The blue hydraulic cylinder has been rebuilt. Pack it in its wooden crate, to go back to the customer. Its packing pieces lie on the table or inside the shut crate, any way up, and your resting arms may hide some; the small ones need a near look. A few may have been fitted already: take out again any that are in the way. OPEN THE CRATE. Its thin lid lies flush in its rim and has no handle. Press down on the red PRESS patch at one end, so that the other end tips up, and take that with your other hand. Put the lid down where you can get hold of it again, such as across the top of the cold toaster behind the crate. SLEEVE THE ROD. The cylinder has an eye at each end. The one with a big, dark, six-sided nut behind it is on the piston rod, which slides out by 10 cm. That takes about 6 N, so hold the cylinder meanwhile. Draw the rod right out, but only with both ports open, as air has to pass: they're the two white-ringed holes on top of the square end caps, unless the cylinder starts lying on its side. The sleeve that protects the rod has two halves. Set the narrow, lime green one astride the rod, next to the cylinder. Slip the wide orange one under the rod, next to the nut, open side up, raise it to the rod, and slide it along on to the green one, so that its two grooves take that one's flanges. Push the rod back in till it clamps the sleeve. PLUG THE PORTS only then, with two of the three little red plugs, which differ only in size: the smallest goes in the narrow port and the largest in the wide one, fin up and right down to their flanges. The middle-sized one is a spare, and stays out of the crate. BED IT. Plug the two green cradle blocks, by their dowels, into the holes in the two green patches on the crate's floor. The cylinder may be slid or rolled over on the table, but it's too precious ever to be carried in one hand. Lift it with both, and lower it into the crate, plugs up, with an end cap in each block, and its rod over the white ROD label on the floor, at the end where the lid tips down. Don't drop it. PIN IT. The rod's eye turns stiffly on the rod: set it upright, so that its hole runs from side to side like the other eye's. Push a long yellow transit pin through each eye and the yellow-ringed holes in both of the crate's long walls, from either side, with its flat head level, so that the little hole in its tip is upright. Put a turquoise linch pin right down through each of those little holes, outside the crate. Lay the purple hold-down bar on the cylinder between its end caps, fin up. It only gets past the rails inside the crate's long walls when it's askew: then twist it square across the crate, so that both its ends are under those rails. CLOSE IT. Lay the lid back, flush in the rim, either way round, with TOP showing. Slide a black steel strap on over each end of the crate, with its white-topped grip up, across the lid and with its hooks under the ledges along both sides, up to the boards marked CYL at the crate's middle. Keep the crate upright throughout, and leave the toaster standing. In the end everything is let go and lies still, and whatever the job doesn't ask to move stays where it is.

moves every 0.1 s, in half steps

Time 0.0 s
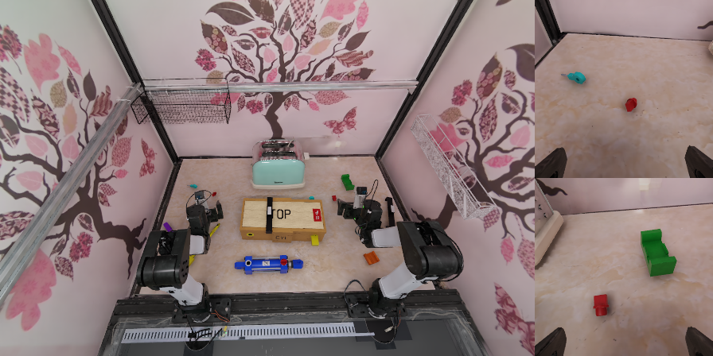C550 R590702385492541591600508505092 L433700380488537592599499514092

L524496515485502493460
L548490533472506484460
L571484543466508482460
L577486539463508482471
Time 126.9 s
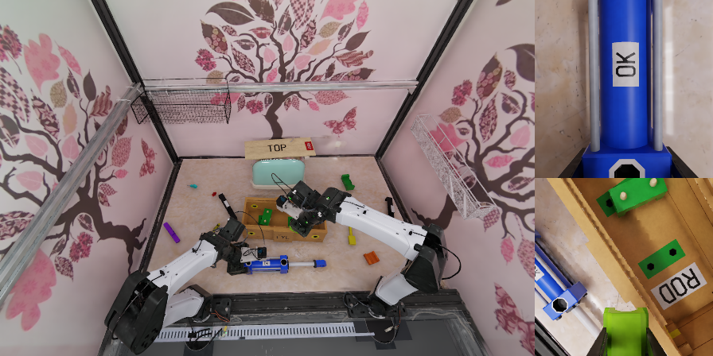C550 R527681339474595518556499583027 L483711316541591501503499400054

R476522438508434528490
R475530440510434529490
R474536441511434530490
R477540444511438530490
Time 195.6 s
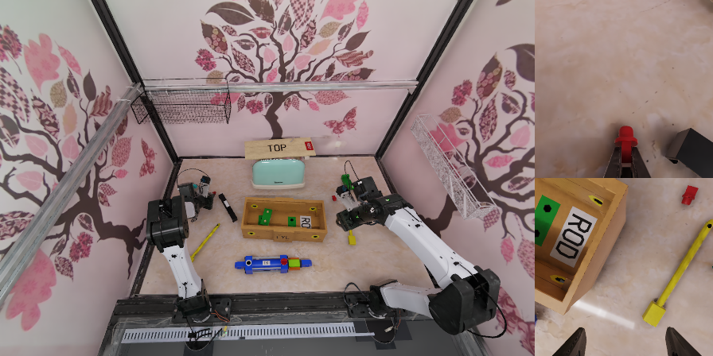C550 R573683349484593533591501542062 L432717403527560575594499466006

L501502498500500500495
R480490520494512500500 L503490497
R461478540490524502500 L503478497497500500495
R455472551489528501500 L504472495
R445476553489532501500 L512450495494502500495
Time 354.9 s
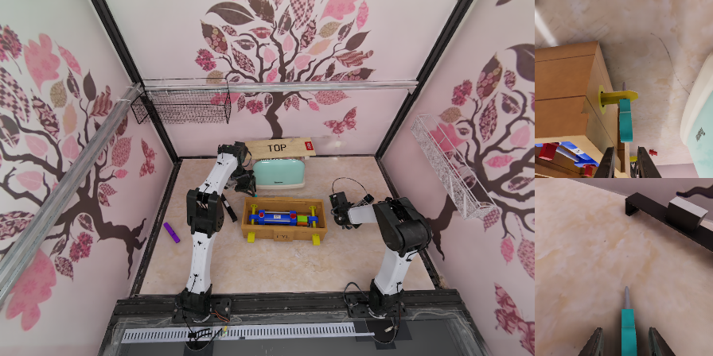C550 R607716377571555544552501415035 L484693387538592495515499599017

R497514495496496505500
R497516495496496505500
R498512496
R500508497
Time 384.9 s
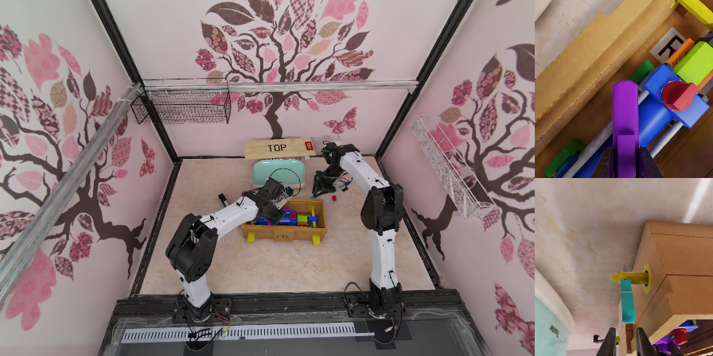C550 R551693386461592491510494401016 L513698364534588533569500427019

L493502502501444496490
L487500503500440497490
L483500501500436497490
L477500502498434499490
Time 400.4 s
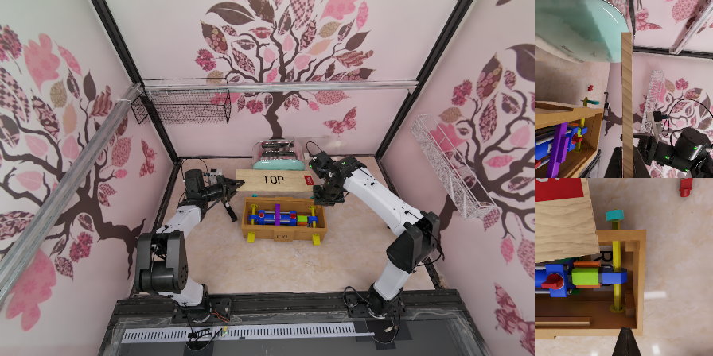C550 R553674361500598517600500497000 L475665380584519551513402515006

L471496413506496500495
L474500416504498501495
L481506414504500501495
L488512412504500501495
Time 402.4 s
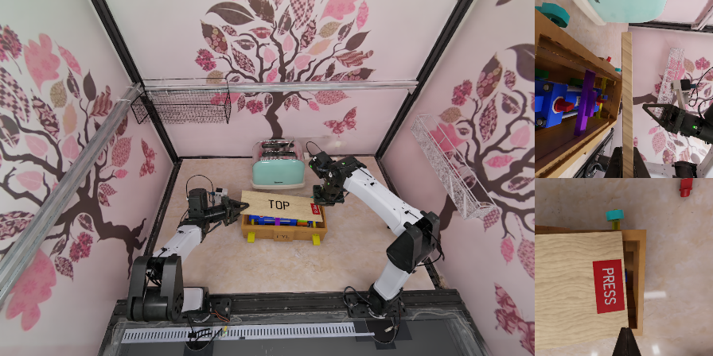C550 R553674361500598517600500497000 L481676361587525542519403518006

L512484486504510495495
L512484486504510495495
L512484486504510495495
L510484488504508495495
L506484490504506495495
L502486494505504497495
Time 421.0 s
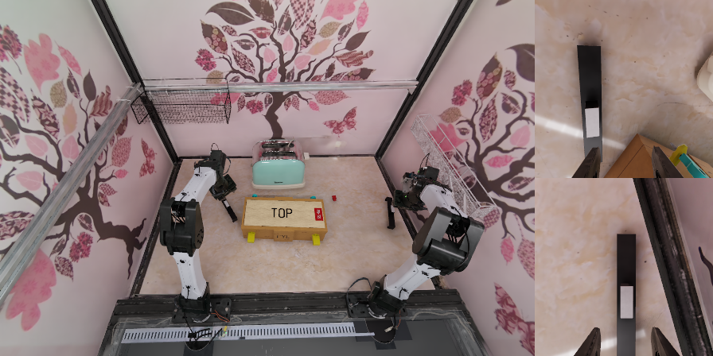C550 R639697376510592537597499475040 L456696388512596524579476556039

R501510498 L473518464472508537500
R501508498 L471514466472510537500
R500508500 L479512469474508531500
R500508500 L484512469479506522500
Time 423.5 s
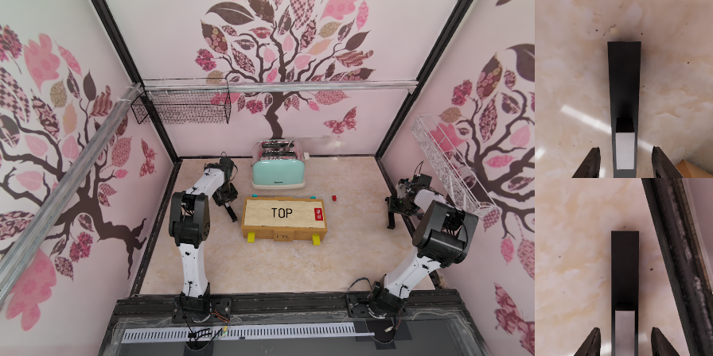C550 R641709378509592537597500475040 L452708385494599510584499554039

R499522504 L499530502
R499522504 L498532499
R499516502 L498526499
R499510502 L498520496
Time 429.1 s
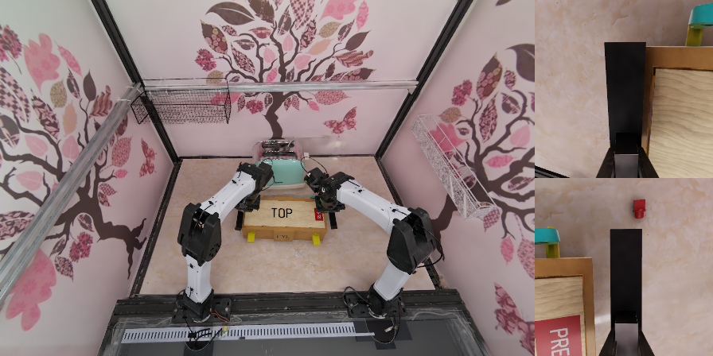C550 R564688365529591530595470498014 L474688365468594511595532498014

R494480482512500492490 L498486506506502502490
R499478489514500493490 L498486506506502502490
R503480490512502495490 L498488506506502502490
R503482490512500495490 L499488504506500502490
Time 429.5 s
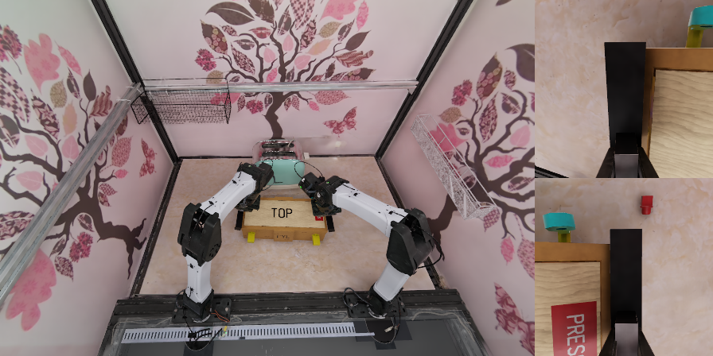C550 R561689363531590532595468499014 L473688365467594512594534497014

R501480490512500495490 L497488503
R499480492512500495490 L499490502
R501480493511500496490 L499490502
R505480497510502498490 L499492502
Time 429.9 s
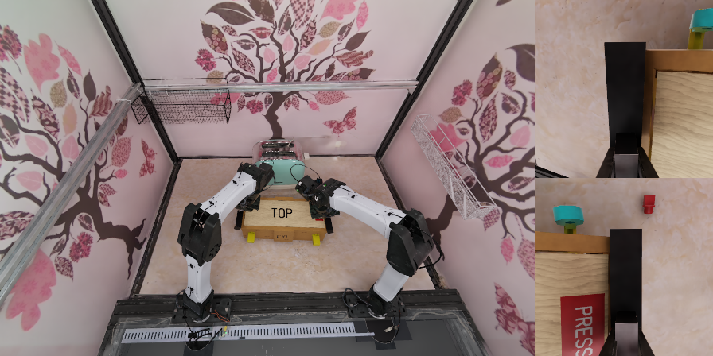C550 R559689362532588534594466500014 L473688365466593513594535497014

R510480498508502499490 L500492500
R508480499508502499490 L500492500
R508480499508502499490 L500494500
R508480499508502499490
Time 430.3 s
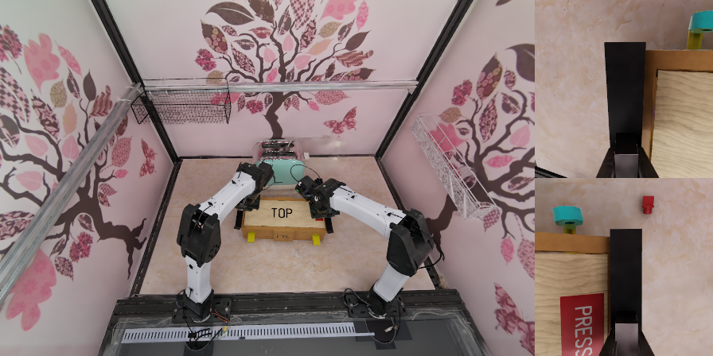C550 R559689362533588534594466499014 L473687365467593514594534497014

R508480499508502499490
R507484498506500500490
R506492500
R504500501
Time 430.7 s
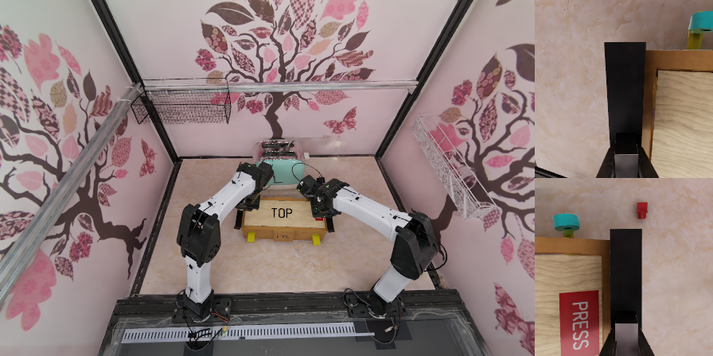C550 R560686362532587537594467497014 L473687365467593514594534497014

R503504500
R503504500
R501504498
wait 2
R500508500 L502504501
R499512502 L503508500498500499490
R499516502 L503512500496500499490
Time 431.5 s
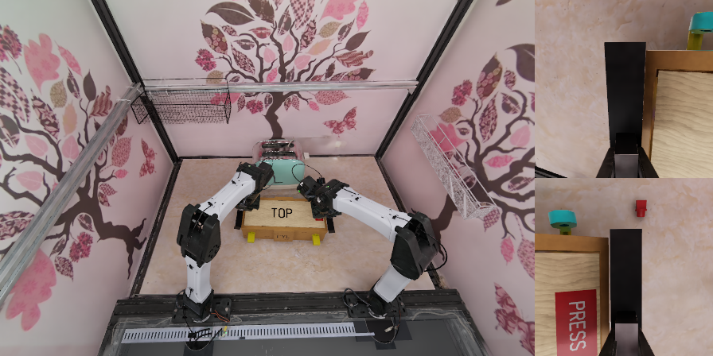C550 R560687361533587537594466497014 L473687365467593514594534498014

R495516503 L504518498
R496514505 L504516498
R496510505 L504516498
R496508505 L503516497
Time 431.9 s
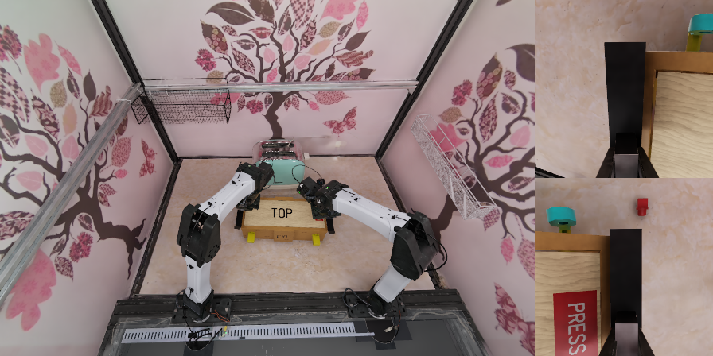C550 R561688361533587537594466497014 L473687365467593514594534498014

R495506503 L503516497
R495506503 L503516497
R497506503 L503516497
R497506503 L504516495494500500490
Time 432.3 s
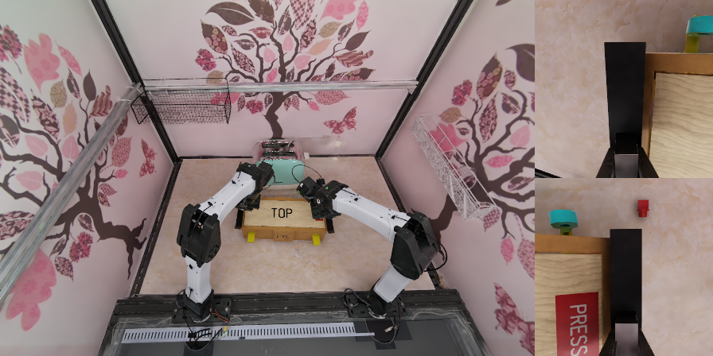C550 R560688362532587537594466497014 L474687366467593514594533498014

R499506502 L501516496
R499504502 L501514496
L500512497
L500506497
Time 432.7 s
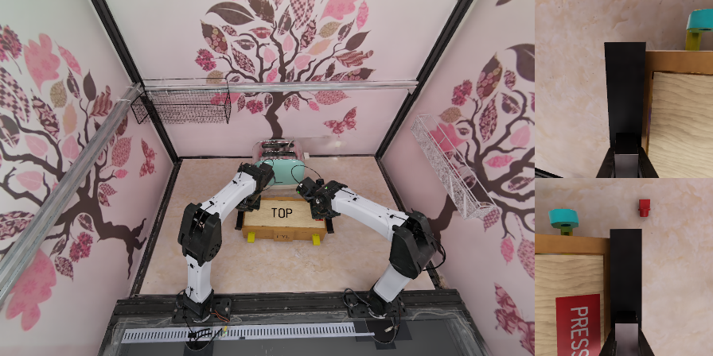C550 R560689362533587537594466497014 L474689365467594512594534498014

hold
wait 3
R500504500 L500502500
R500508500 L500508500
R498510499502500501490 L503510500498500499490
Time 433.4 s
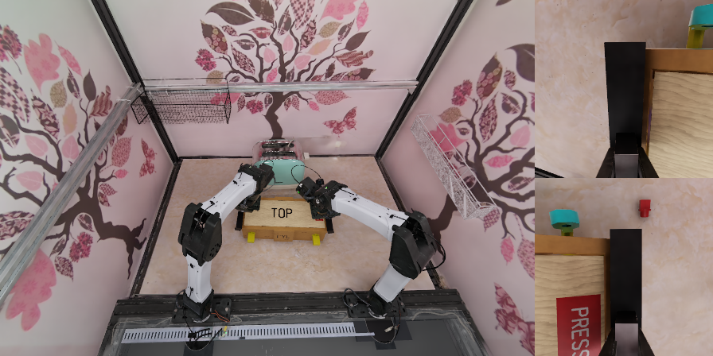C550 R560689362533587537594466497014 L474690365467594512594534498014

R498514499 L504510501
R496512499502500504490 L506508500500500494490
R494506500502500507490 L507508501499500492490
R494506500501500514490 L507506501499502486490
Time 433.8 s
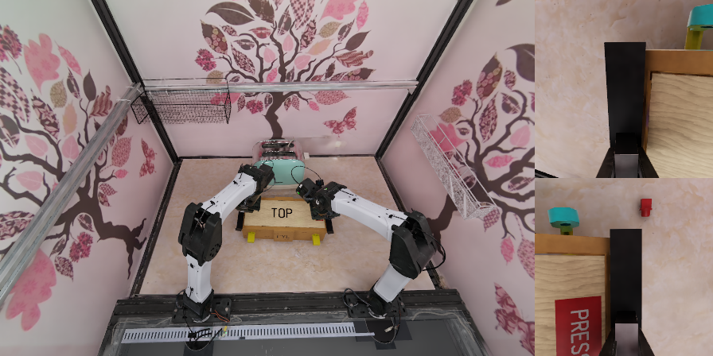C550 R560690362532587538594466497014 L474690365467594512594533498014

R493506499502500520490 L508506499498502480490
R488506498502498525490 L508504499499502476490
R490506499500500528490 L510504501498504472490
R488506498500500531490 L511504499498504472490
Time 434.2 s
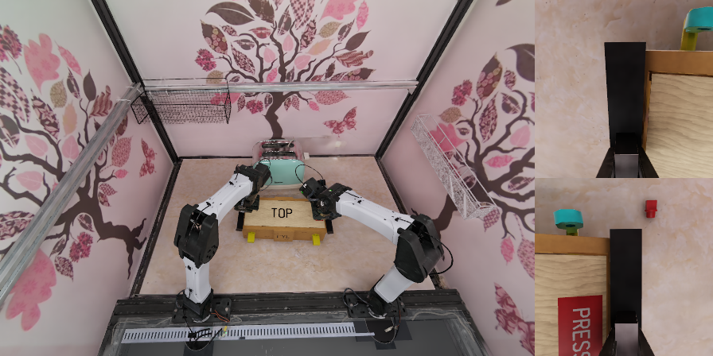C550 R560690362526588539596473498014 L474691365475596512597526499014

R488506498500500531490 L511504499498504472490
R486506498500500531490 L511504499498506472490
R486506498500500531490 L513502500498506472490
R483506499499500533490 L514502499498506472490
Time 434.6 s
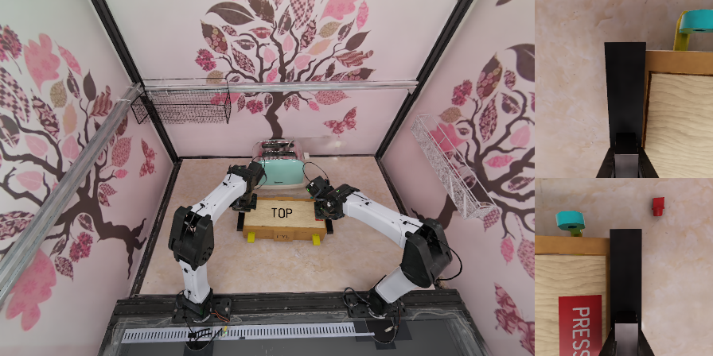C550 R561690362517590539598482498014 L474691365484598512599516500014

R483506499499500533490 L514502499498508472490
R480506499499498533490 L516502500498508472490
R479504500500498531490 L516502500498508472490
R474502499501498533490 L518502500498508472490
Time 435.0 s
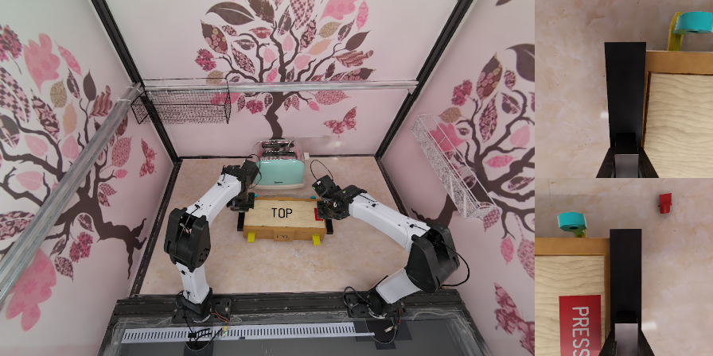C550 R561691362509592539600492497014 L474691365494599511600507500014

R473502498501498533490 L521502500499508470490
R469502500501498530490 L527500499499508473490
R463502500501498527490 L533500499499508476490
R466502500500498521490 L534500497498508480490
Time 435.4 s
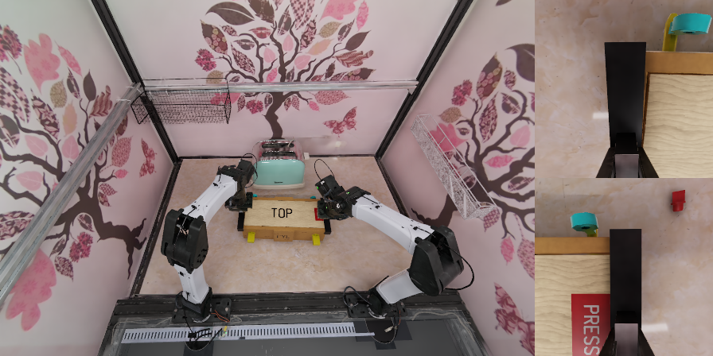C550 R559691362501592539600500497014 L474691365500599511600500501014

R473502501500498518490 L531500497499508483490
R479500500500500516490 L529500496499508483490
R482500500501500514490 L529500496499508483490
R482500500501500514490 L529500496499508483490
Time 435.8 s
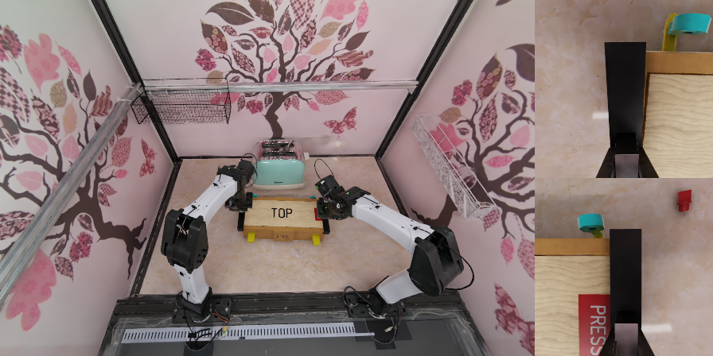C550 R558691362499592539600502498014 L474691365500599511600500500014

R483500499501500511490 L529500496499508483490
R486500498501500511490 L525500498499508486490
R487502500501500508490 L521500497499506489490
R492502501499500507490 L515500497498504490490
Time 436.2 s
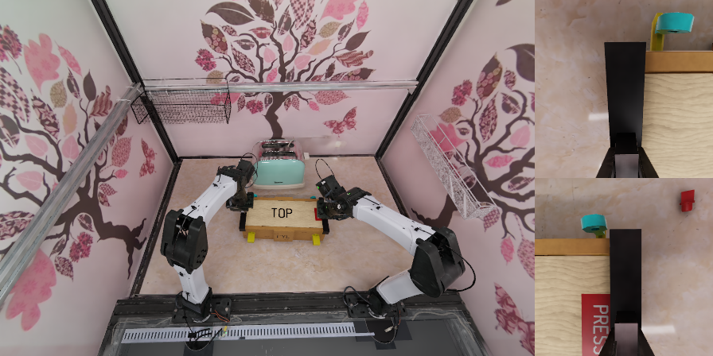C550 R557691362497592539600505498014 L476691365505599511600495498014

R492502501 L513500497498502493490
R492502501 L507500498
L505500497
L505500497
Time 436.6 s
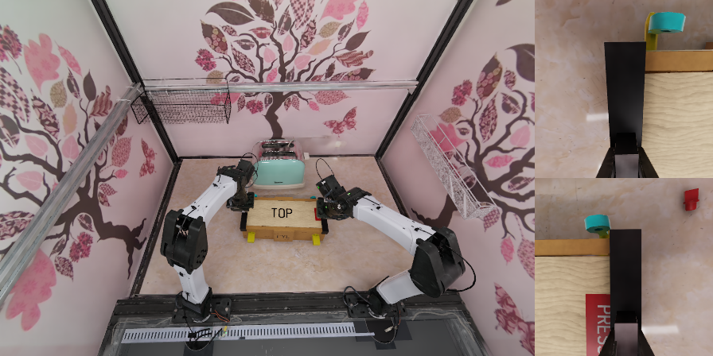C550 R557691362495592539600507497014 L477691365506599511600494497014

L505500497
L504500498
L504500498
L503500497
L504500498
L504500498
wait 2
R493500502499500507514
R487500503500502513511
R469500503500504513509
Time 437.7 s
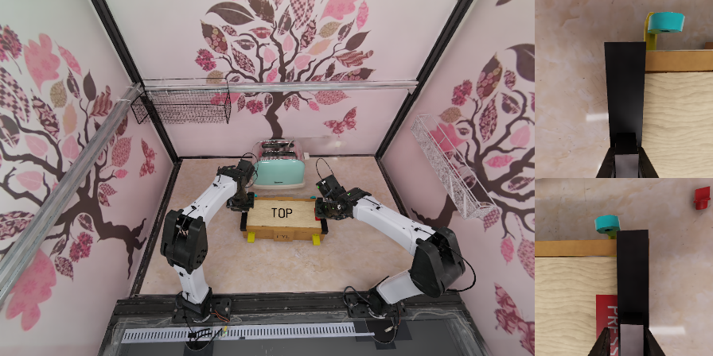C550 R554691362490591539599512497025 L477691365507599511600494497014

R463502500500506503500
R449502502
R438502500
R436502499498502493500
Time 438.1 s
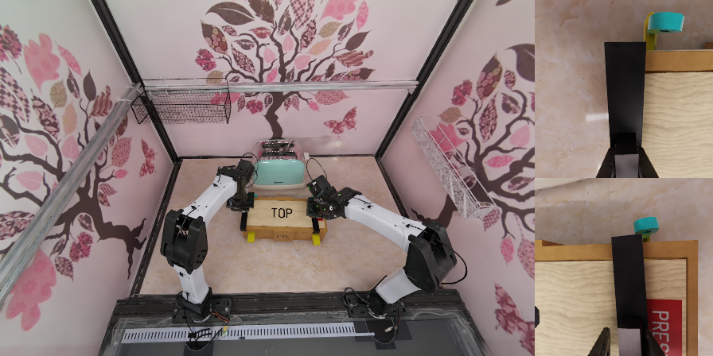C550 R544690363487590541599516496025 L477691365507599511600494497014

R442502498496502492500
R466502497496504492500
R475504495496502489500
R482504493496502489500
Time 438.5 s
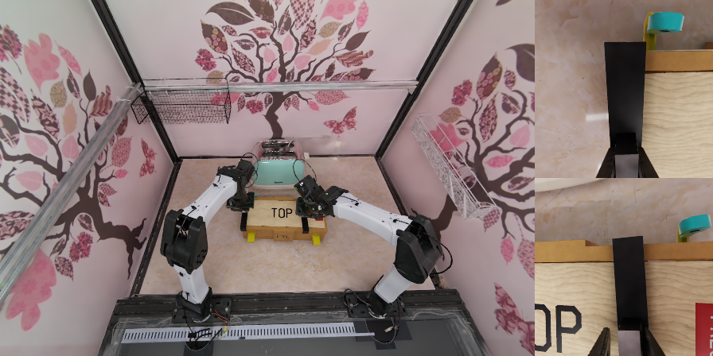C550 R535690364485590541598518496025 L477691365507599511600494497014

R480502493497500487500
R487502494497500487500
R492504494497500487500
R500504494496500486500
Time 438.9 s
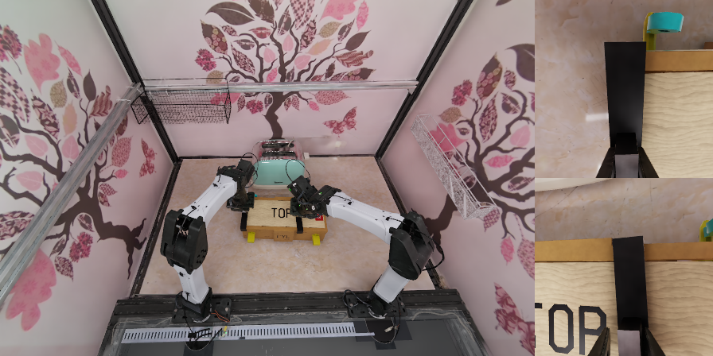C550 R530690364484590541598519497025 L477691365507599511600493497014

R500502494496500486500
R502502494497500485500
R501502493499500486500
R498502493499500489500
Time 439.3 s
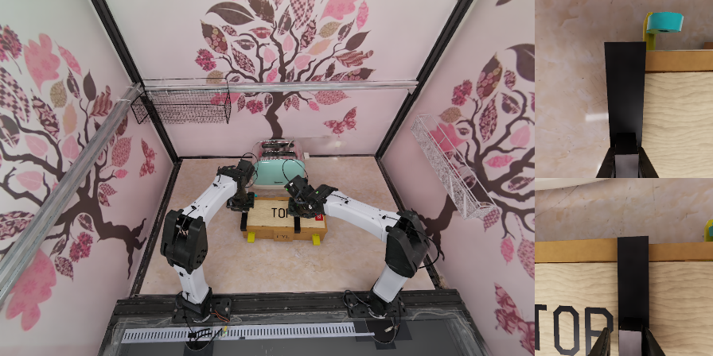C550 R528690364486590540598517496025 L477691365507599511600493497014

R492502494499500489500
R492502494498498490500
R495502493498498490500
R494502492498496493500
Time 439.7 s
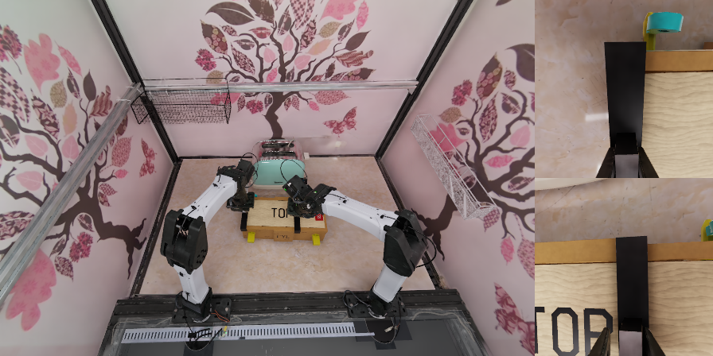C550 R528691364488591540599515495025 L477691365507599511600493497014

R495502493500496494500
R495502493500496494500
R495502493500496494500
R495502493500496494500
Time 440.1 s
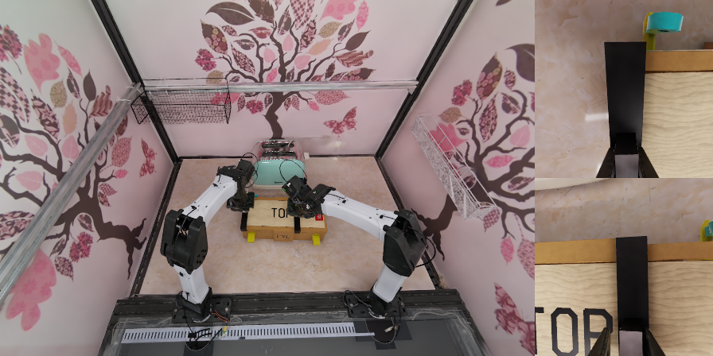C550 R528691364489591541599514495025 L477691365507599511600493497014

R495500493
R495500493
R495500493
R494500495
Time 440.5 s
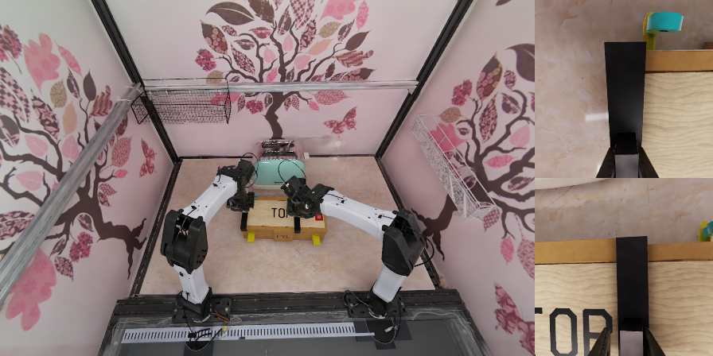C550 R528691364491591541599512496025 L477691365507599511600493497014

R495500493
R495500493
R497500495
R495500496
R495500496
R495500496
R495500496
R495500496
R502482491497498500500 L504500501501500493514
R507464485 L509500502500498487511
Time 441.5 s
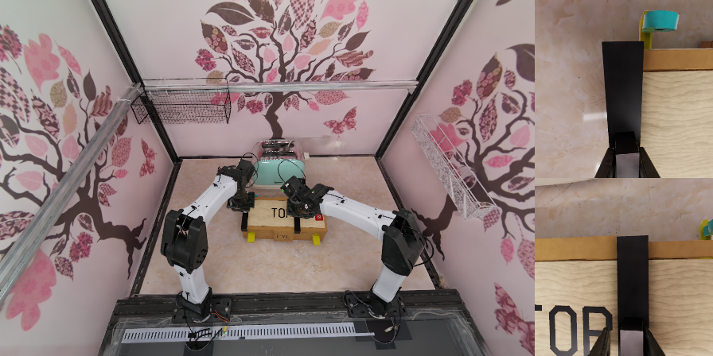C550 R528691363491592539599511497025 L480691364512599509599488497020

R523440485497496497500 L524502499501496490508
R539416491 L511504509504492508500
R541418501 L491506514506490518500
R571424515510502498500 L483504520509490523500
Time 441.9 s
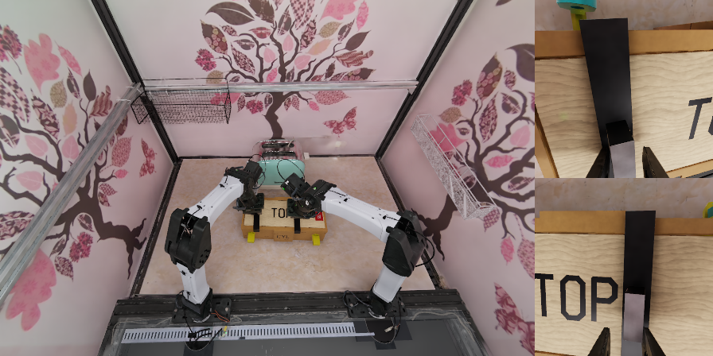C550 R528686358488594531599512502025 L491691362524597504597476497025

R601432529515504494500 L478502523511490525500
R627440538516508490500 L482502524512490526500
R624454539517512486500 L471502525514492527500
R627468528515512482500 L471502525514492527500
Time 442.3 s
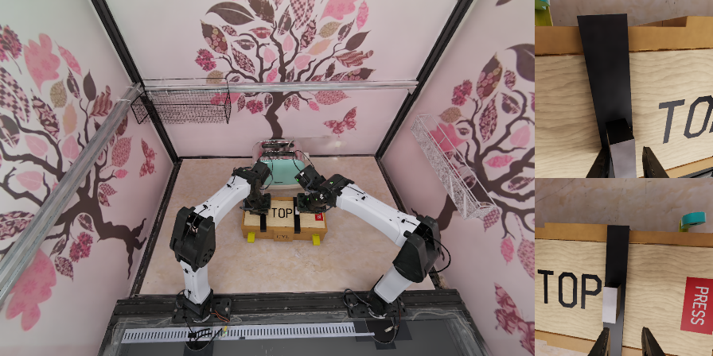C550 R536680360483593531599516504025 L497691361525597504597475497025

R630474523514510480500 L474502528515492528500
R640472523514512480500 L478502529515492528500
R627468526517514480500 L471502528515492528500
R598472520515512482500 L472502531515492528500
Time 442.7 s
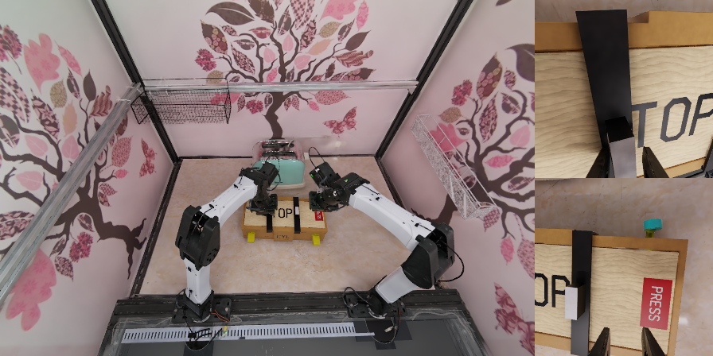C550 R546678361484593532599515504025 L503691361525597503597475497025

R574480515513512482500 L473502532515492528500
R567486514513514482500 L475500533517494527500
R568486515513516482500 L469500531517494527500
R567486517513516482500 L476500529518496523500
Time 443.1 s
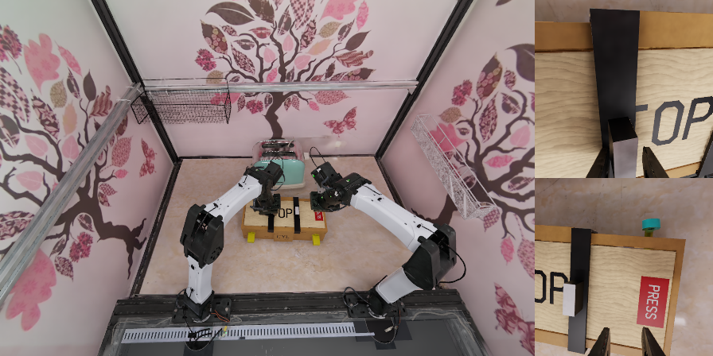C550 R547678361484594532599515506025 L505691361521598503598479499025

R567484517513516482500 L481500529519498521500
R561484517514514483500 L486500530517498520500
R548486514511512483500 L488500529517498517500
R532492511509508486500 L494500529517500514500
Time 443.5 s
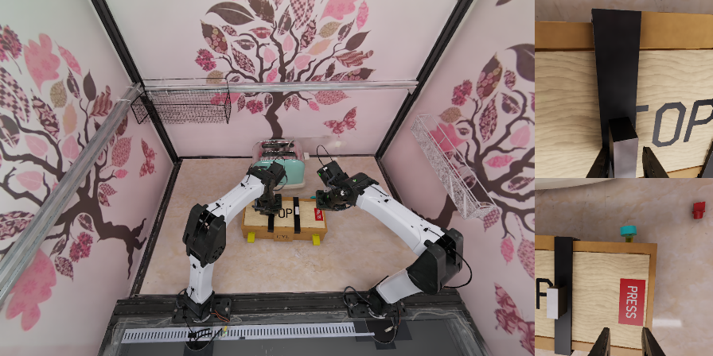C550 R553676362489593536599511502025 L505691361517598503598483499025

R521498510506506490500 L500500528517500511500
R514500509504504493500 L504500529517500511500
R508500506 L504500529518502510500
R502500504 L504500529518502507500
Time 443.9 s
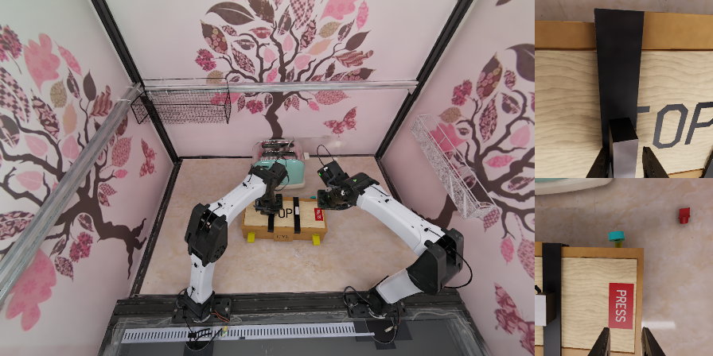C550 R555676362493592538600507500025 L505691361515599503599485500025

L504500529519502505500
L504500529517502504500
L504500529517504504500
L504500529517504504500
L502500528517504504500
L504500529517504504500
L504500529517504504500
L504500529517504504500
L504500529517504504500
L504500529517504504500
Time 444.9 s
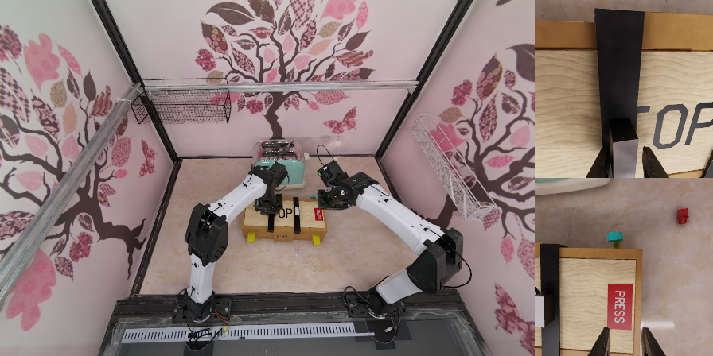C550 R555676363494592538600506500025 L505691361514599503599485501025

L504500529517504504500
L504500529517504504500
L504500529517504504500
L504500529517504504500
L497480526516504506500
L492460522516506506500
L474432522518506507500
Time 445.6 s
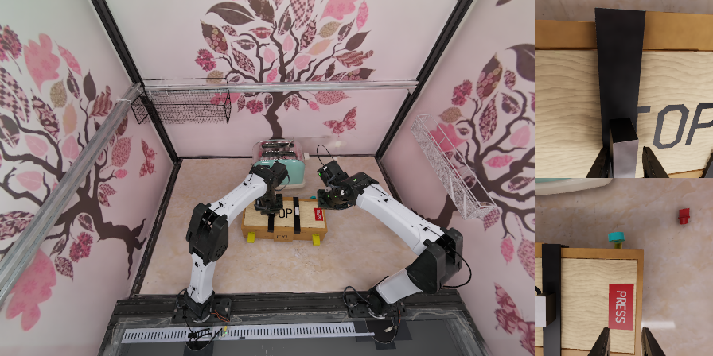C550 R555676363494592538600507500025 L505690360514599502599486501025

L455406522523506506500
L427408528529506506500
L399420533533502507500
L377428538538498511500
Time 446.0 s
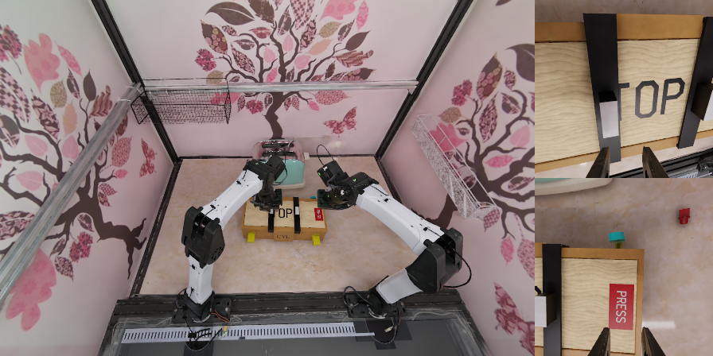C550 R555676363494592538600507500025 L505680360522597505597478497025

L373454537535494521500
L379474532531494526500
L389486527525496529500
L389486524525496529500
